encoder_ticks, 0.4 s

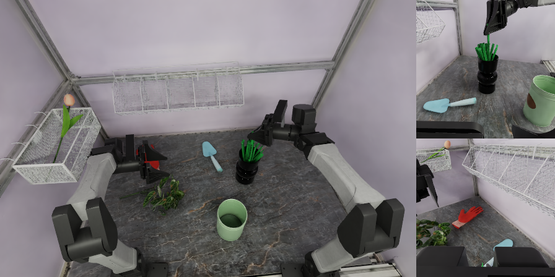R joints 9 92 84 -16 -53 -16, 408 -109 284, 42 87 -25, 89 -44 -6, 4. L joints 14 90 73 -64 80 81, 317 217 221, 26 -95 -18, -96 -27 2, 74. Camera -96 43 858, 66 1 -75, 0 -100 -2
2153,3100,3003,1863,1447,1861,4,2204,3075,2876,1318,2958,2966,74

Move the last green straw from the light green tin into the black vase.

2152,3099,2854,2048,1437,1858,2,2204,3075,2876,1318,2958,2966,74
